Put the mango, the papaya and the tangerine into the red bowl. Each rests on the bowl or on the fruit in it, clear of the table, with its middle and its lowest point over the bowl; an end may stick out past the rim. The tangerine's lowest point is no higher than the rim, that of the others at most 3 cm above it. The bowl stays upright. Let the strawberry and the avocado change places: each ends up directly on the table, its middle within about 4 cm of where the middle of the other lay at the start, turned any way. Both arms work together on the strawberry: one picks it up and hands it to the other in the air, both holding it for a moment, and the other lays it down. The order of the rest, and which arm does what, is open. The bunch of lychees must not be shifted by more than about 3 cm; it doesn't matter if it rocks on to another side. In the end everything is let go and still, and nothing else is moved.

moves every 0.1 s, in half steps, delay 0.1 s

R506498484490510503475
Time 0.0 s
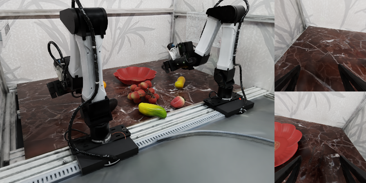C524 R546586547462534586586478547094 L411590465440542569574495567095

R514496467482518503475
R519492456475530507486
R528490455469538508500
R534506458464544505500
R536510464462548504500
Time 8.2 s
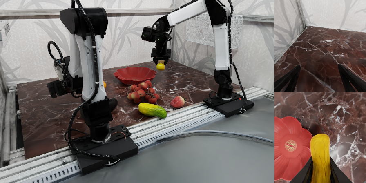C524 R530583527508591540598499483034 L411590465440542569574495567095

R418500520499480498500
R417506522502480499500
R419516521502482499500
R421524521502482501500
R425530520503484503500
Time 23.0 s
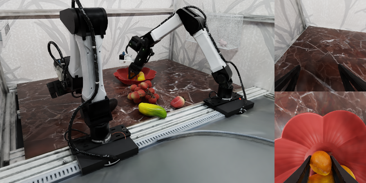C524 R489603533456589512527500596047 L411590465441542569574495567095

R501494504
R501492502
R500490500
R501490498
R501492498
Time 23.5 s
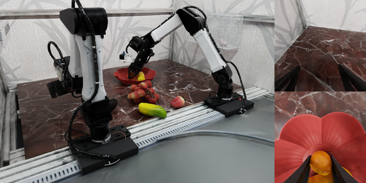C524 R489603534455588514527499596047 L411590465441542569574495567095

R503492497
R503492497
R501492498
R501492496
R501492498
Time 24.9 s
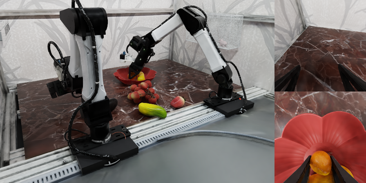C524 R490602534454588512526501596047 L411590465441542569574495567095

R499496502
hold
hold
hold
R498500501500500500515
R498500501500500500515
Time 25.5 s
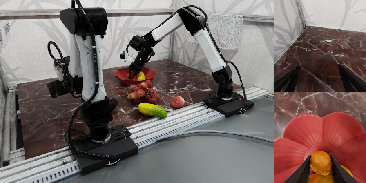C524 R490602534454588512526501596049 L411590465441542569574495567095

R498500501500500500510
hold
hold
hold
R501480502
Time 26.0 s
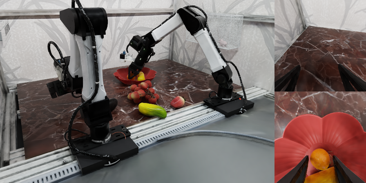C524 R490602534454588512526501596061 L411590465441542569574495567095

R502460501
R508428500499496502500
R512398499499492504500
R529386484495484505500
R543388468493480504500
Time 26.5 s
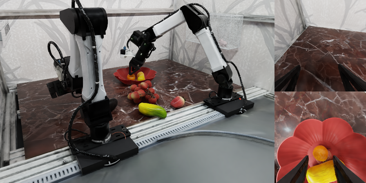C524 R491593533453588511525501597061 L411590465441542569574495567095

R558422447490476501515
R562448436487476499515
R563480425487474499508
R568504420485474498500
R565514419485474498500
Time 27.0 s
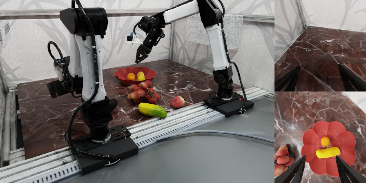C524 R501576525449586502513505599075 L411590465441542569574495567095

R560514420485474500500
R556514421486474502500
R556516421486474504500
R556520421486472504500
R553522420486472504500
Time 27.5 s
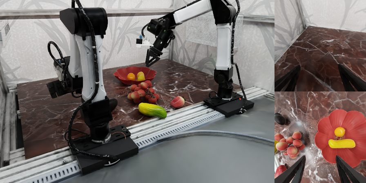C524 R513577510450586490498511599075 L411590465441542569574495567095

R551524420486472504500
R553528418486472502500
R552530416484472502500
R552530414484472502500
R552530414484472502500
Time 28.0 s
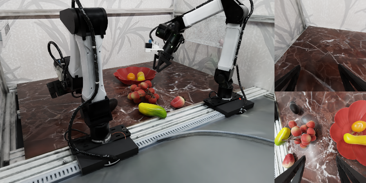C524 R524580497450584478484516597075 L411590465441542569574495567095

R551530412484472502500
R551530410484474502500
R552532408484474500500
R552534408484476500500
R551532410484476500500
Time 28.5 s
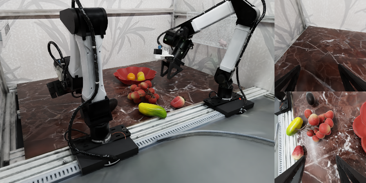C524 R534585482452581468470520593075 L411590465441542569574495567095

R550532414484478500500
R545530420485482500500
R532522442487486499500
R527520447489490499500
R525520454489492499500
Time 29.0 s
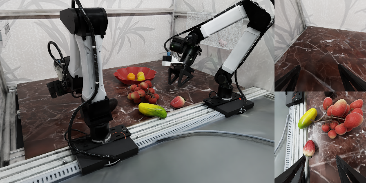C524 R542589470455580460460522589075 L411590465441542569574495567095

R527522454489494497500
R525518460489498497500
R521516463488500495500
R520516466488500495500
R517516469488500493500
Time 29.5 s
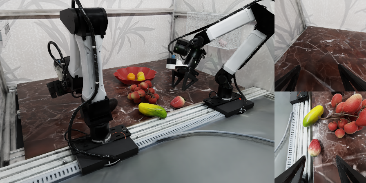C524 R546590464454579458457521588075 L411590465441542569574495567095

R518518473490500492500
R518518475490500492500
R520518474490500494500
R518516475492500494500
R515516477492500492500
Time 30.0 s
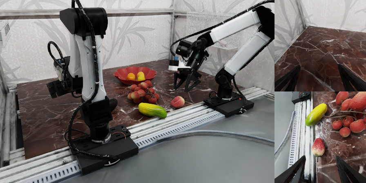C524 R548591461454578457456522587075 L411590465441542569574495567095

R512514484492500492500
R510516489492502492500
R510516491492500492500
R510516491492500492500
R510514491492500492500
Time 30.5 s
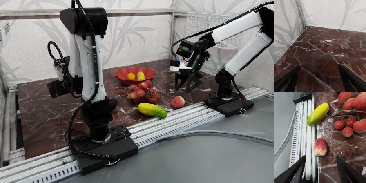C524 R549592459454578457456523587075 L411590465441542569574495567095

R510512489494500493500
R506506490495500497500
R503502495
hold
hold
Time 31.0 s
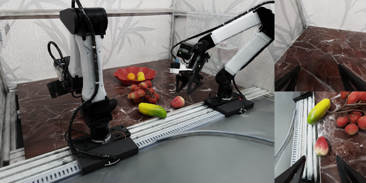C524 R550593458457578455457526587075 L411590465441542569574495567095

hold
hold
R494516493500502500500
R489530489500504500500
R489530489
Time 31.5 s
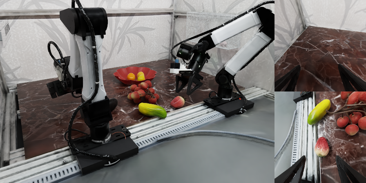C524 R550594457456577454457527586075 L411590465441542569574495567095

R484526496502508499500
R480522501505508503500
R482524503507508502500
R485522506506508500500
R484518508507508502500
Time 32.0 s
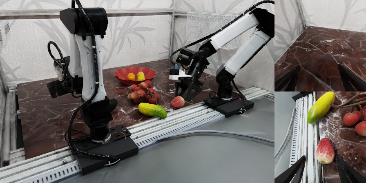C524 R549600454457577453459530586075 L411590465441542569574495567095

R484516508507506502500
R487516506507504502500
R487514507509504502500
R487512507509504502500
R490510509509504502495
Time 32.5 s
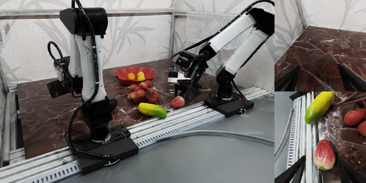C524 R548602453456577453460530587075 L411590465441542569574495567095

R490510509506504500495
R492508510506504500492
R494506510506502500492
R494504510506502500492
R496504509508502500492
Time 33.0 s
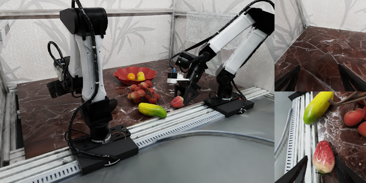C524 R547603453455577454460530587064 L411590465441542569574495567095

R496504509508502500492
R496502509506502500492
R496502507504502501492
R497500505502500501492
R499500502501500502492
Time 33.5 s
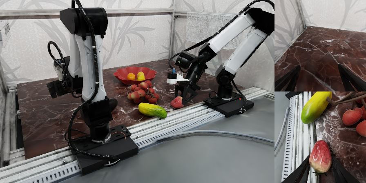C524 R547604454455578456461527588050 L411590465441542569574495567095

R498500501500500500492
R500500500500500500492
R500500500500500500492
R500500500500500500495
R500500500500500500506
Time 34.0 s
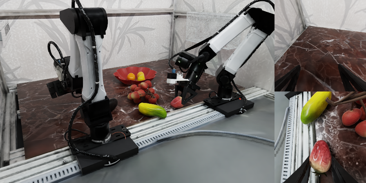C524 R546604454455578456461527588047 L411590465441542569574495567095

R496482501 L515486500500510506495
R493462504 L527470501501518510495
R476436504 L543456499501530518492
R460418506498500499500 L555448498500540523492
R452418505490500494500 L557460497496542524492
